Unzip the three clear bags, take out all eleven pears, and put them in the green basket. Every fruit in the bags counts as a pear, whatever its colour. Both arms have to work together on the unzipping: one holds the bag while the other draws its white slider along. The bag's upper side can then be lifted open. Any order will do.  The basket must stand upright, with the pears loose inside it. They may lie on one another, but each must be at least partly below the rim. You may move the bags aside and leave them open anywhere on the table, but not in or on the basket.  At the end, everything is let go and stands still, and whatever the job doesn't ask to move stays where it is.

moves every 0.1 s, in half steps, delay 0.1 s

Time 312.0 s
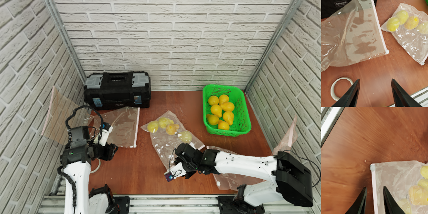C551 R521706320456589513450464579029 L444675338529575559594487470057

R485516493506490503500 L512488499506506495500
R485516493506492501500 L508496499
R489510493504492502500
R494506497504494502500
R496502496504496504500 L498504500
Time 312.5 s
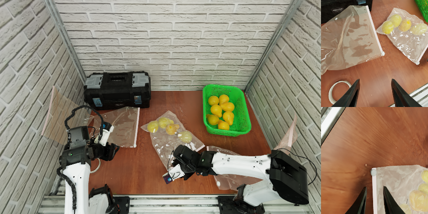C551 R519708319456589512448464577029 L446673338533573560593486467057

R498502496504496504500 L498504500
R498502496 L498504500
R500502496 L498504500
L498504500
R498498498
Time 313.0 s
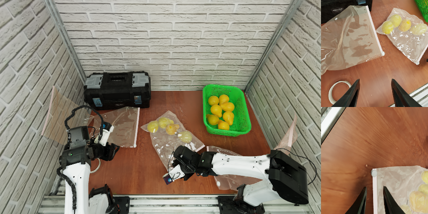C551 R519709319455589513447463576029 L446673338533573560593486467057

R498496500
R498494500
R498494502 L498504500
R500494500
R500496500
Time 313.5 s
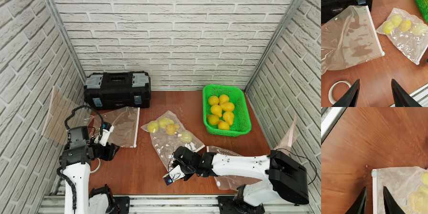C551 R519709319455588513447461575029 L446673338533573560593486467057

hold
hold
hold
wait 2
R492520501
R486536503
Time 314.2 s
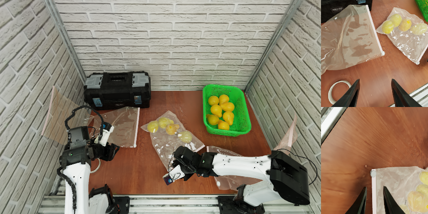C551 R519708319454588513447461575029 L446673338532573560593486467057

R484544504498498498500
R484546506
R483536506
R481530508
R484524506
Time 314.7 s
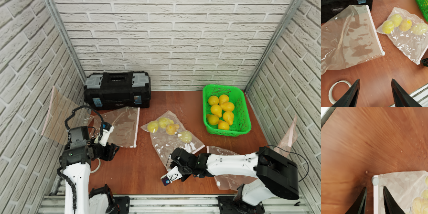C551 R516715320455588513446462575029 L446673338532573560593486467057

R488522503
R492522501
R496520500
R502524496
R507524493
